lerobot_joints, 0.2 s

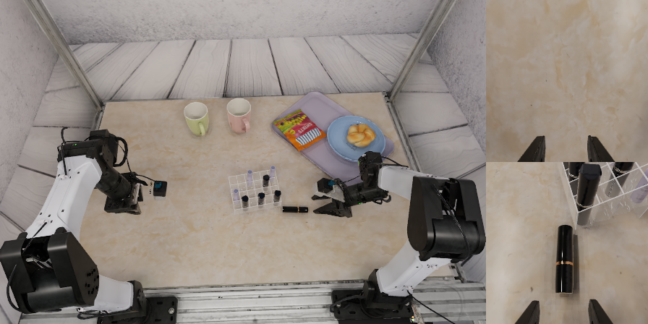R joints -5 100 49 -42 -51 -93, 270 -200 51, 5 78 -63, 100 -7 0, 39. L joints 6 87 71 -76 10 96, 249 307 138, -1 -18 -98, -100 0 1, 32. Camera -83 26 873, 53 -1 -85, -3 -100 -1
{"right_j1.pos": -5.1, "right_j2.pos": 100.1, "right_j3.pos": 48.9, "right_j4.pos": -41.7, "right_j5.pos": -51.1, "right_j6.pos": -93.2, "right_grip.pos": 41, "left_j1.pos": 6.3, "left_j2.pos": 86.8, "left_j3.pos": 70.6, "left_j4.pos": -75.8, "left_j5.pos": 9.8, "left_j6.pos": 96.3, "left_grip.pos": 34}

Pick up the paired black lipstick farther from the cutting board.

{"right_j1.pos": -2.7, "right_j2.pos": 101.9, "right_j3.pos": 47.2, "right_j4.pos": -35.5, "right_j5.pos": -51.2, "right_j6.pos": -88.6, "right_grip.pos": 43, "left_j1.pos": 6.3, "left_j2.pos": 86.7, "left_j3.pos": 70.6, "left_j4.pos": -75.8, "left_j5.pos": 9.8, "left_j6.pos": 96.4, "left_grip.pos": 35}
